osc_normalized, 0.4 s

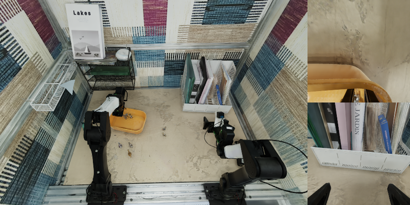R 377 -316 110, 97 -2 -22, -1 -100 3, 89. L 488 301 40, 28 22 -93, 96 -13 26, 17. Camera -106 52 891, 62 0 -78, -2 -100 -1

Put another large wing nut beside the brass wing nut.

[0.000, 0.000, 0.000, 0.000, 0.000, 0.000, -1.00, 0.000, -0.006, -0.001, 0.000, 0.000, 0.000, 0.61]
